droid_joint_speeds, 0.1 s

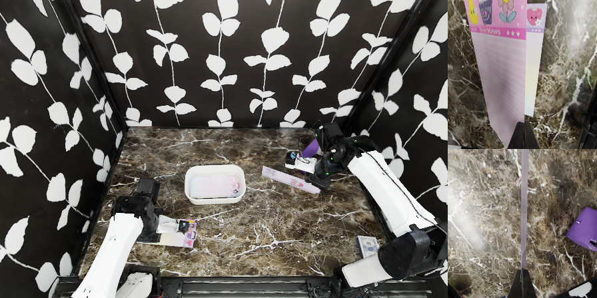R joints 14 87 88 -78 -5 -53, 296 -216 212, 20 15 -97, 91 -41 13, 0. L joints -3 57 47 -72 -1 89, 159 296 114, 12 1 -99, -99 4 -12, 2. Camera -119 87 878, 64 -2 -77, -1 -100 2

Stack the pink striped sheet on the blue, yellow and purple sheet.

[0.00, 0.00, 0.00, 0.00, 0.00, 0.00, 1.00, -0.02, -0.17, -0.67, 0.65, -0.01, 0.00, 1.00]
